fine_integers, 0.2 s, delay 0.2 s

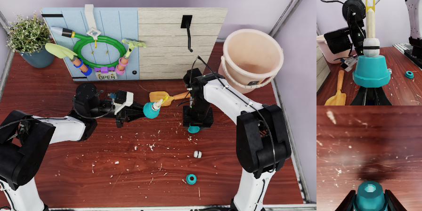R 311 -192 32, -18 0 -98, -6 -100 1, 42. L 312 -13 167, -6 -100 -2, -100 6 -6, 11. Camera -7 -7 861, 44 -6 -90, -2 -100 5
31076,-19153,3223,31178,-910,-2862,4245,31188,-1344,16655,11499,-13013,11992,1102

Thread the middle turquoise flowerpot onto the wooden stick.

30385,-17721,13388,32236,770,2570,0,37711,3379,26074,12639,-9265,11675,0
